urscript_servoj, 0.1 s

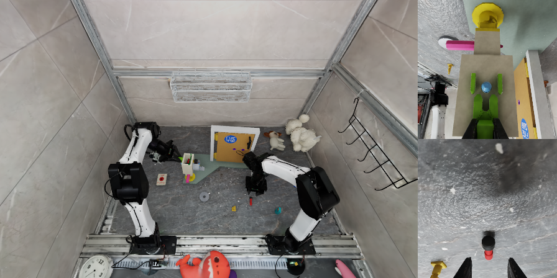R joints 27 101 63 -61 -7 37, 228 -169 49, -19 3 -98, -18 -98 0, 36. L joints 2 110 99 -87 42 -79, 342 207 197, -6 -68 -73, 100 -9 0, 13. Camera -120 63 901, 64 0 -77, 0 -100 0
servoj([0.4738, 1.7589, 1.1010, -1.0665, -0.1230, 0.6445]) # right
rq_move(156) # right
servoj([0.0424, 1.9143, 1.7339, -1.5217, 0.7309, -1.3875]) # left
rq_move(218) # left

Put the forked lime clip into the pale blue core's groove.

servoj([0.0421, 1.9176, 1.7191, -1.5049, 0.7304, -1.3869]) # left
rq_move(255) # left
